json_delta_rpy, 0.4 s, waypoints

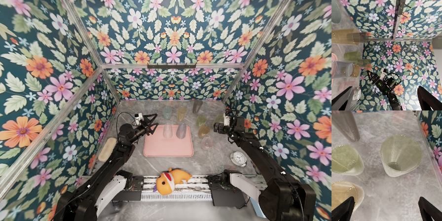R 324 -344 159, 68 -12 -72, -14 -99 2, 92. L 296 123 288, 66 -76 -1, 1 0 100, 92. Camera -46 64 803, 63 0 -78, -1 -100 0

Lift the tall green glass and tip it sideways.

{"right": {"position": {"x": 4.0, "y": -26.3, "z": 7.6}, "rotation": {"roll": 0.8, "pitch": -3.5, "yaw": -3.4}, "grip": 1.00}, "left": {"position": {"x": 0.0, "y": 0.0, "z": -0.1}, "rotation": {"roll": 0.0, "pitch": 0.1, "yaw": 0.0}, "grip": 1.00}}
